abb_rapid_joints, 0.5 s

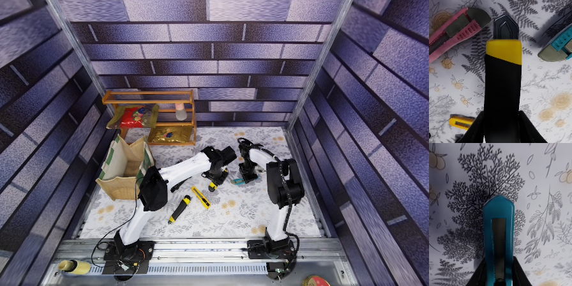R joints 13 109 73 -58 -1 87, 319 -231 32, -4 0 -100, -97 -25 4, 27. L joints -54 131 120 -71 -3 -20, 292 -74 81, 13 -7 -99, -56 -83 -2, 37. Camera -136 -59 880, 64 0 -76, -1 -100 0
T_ROB_R: MoveAbsJ [13.0,108.7,73.5,-57.9,-0.5,87.4], vmax, fine, tool0;
T_ROB_R: g_MoveTo 27.2;
T_ROB_L: MoveAbsJ [-54.0,131.2,119.9,-71.5,-2.9,-20.2], vmax, fine, tool0;
T_ROB_L: g_MoveTo 36.9;

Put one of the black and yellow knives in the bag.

T_ROB_R: MoveAbsJ [13.1,106.5,75.2,-59.6,-0.1,87.6], vmax, fine, tool0;
T_ROB_R: g_MoveTo 0.0;
T_ROB_L: MoveAbsJ [-53.8,130.1,120.9,-72.4,-2.8,-20.5], vmax, fine, tool0;
T_ROB_L: g_MoveTo 0.0;
